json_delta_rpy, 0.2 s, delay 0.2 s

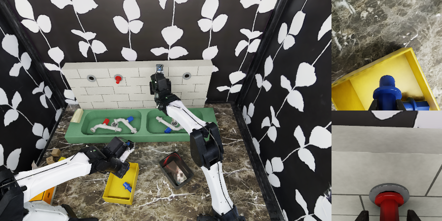R 604 -54 287, 97 3 -26, 3 -100 2, 44. L 221 114 96, 30 -19 -93, -53 -85 0, 18. Camera -143 -71 889, 67 -1 -74, -1 -100 0

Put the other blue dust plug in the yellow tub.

{"right": {"position": {"x": 0.2, "y": 0.3, "z": -0.4}, "grip": 0.47}, "left": {"position": {"x": 0.2, "y": 0.3, "z": -4.9}, "rotation": {"roll": 0.1, "pitch": 0.1, "yaw": 0.0}, "grip": 0.00}}
